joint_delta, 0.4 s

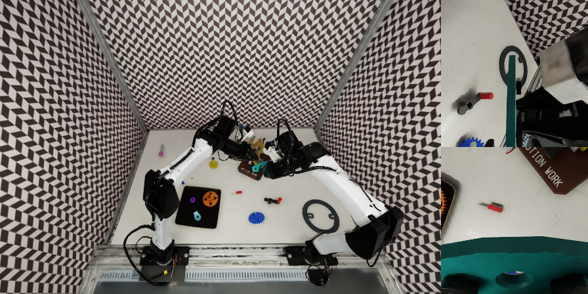R joints 25 81 82 -68 -13 8, 269 -134 215, 22 35 -91, 36 -90 -25, 21. L joints -35 109 106 -47 48 -23, 317 -72 264, -10 -85 -51, -46 -41 78, 24. Camera -120 56 881, 63 1 -78, 0 -100 -2

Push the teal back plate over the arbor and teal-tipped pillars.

R501500500508497500479 L500500500500500500501
